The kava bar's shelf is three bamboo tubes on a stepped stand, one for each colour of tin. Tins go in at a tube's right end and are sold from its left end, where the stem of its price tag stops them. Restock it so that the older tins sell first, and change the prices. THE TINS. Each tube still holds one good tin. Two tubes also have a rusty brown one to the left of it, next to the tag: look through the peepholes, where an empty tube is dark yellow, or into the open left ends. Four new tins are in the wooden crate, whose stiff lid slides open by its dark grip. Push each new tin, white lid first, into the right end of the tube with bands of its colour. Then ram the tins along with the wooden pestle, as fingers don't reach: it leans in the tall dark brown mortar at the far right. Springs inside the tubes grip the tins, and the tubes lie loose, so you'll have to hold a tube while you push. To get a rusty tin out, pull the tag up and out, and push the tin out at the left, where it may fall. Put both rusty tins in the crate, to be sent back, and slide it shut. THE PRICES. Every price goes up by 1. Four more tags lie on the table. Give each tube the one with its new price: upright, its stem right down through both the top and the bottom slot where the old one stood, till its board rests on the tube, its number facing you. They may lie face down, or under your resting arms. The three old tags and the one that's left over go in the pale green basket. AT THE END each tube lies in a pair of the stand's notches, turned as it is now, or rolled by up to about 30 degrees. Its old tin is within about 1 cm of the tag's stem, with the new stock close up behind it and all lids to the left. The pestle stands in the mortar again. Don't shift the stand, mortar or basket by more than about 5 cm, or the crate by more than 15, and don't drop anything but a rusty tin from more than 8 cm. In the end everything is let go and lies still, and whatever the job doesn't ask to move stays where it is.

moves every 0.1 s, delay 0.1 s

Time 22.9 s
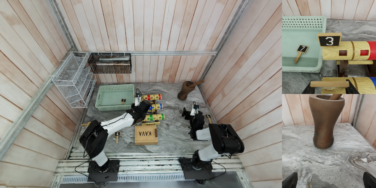C551 R600702374519522596598498481093 L494683378491552585600501510043

L501469496
L501477496
L500485496
L501487496
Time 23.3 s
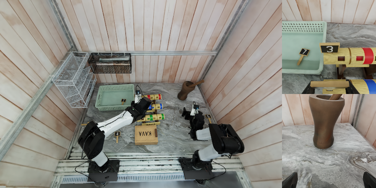C551 R600702374519522596598498481093 L494679378491552585600501510043

L502486497
L502486498502501498490
L502488499502500498490
L502494499
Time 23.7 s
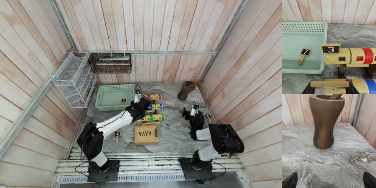C551 R600702374519522596598498481093 L493676377491552585600500510043

L502499500
L501502499
L501502500
L501502500
L501502500
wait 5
L488500509495501500490
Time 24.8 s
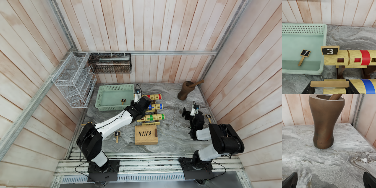C551 R600702374519522596598498481093 L493675377492551586600500510043

L476498518491502500490
L475497520490502499490
L471505521487504500490
L474515519484507500490
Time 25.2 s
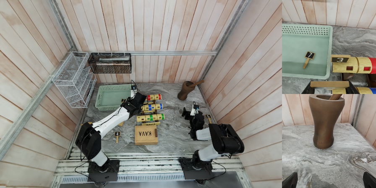C551 R600702374519522596598498481093 L486672382490555583599499513043

L472523520481509501490
L480522515484508501490
L482523514483509500490
L481522515483510500490
